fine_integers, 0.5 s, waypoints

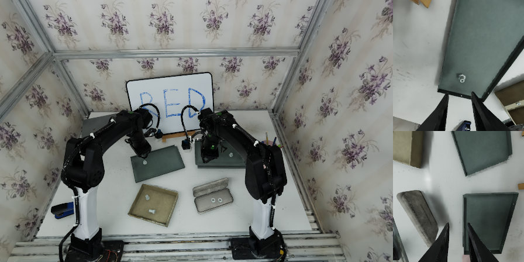R 328 -116 129, 0 21 -98, 100 -2 0, 28. L 388 171 78, 3 2 -100, -79 -61 -4, 35. Camera -146 -66 863, 65 -2 -76, -2 -100 0
32785,-11625,12909,-21281,-20909,-2241,2770,38759,17128,7817,-27886,13737,-221,3490

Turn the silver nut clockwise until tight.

32794,-11622,12914,-21289,-20908,-2260,2816,37900,17494,4616,-27888,13932,926,3398
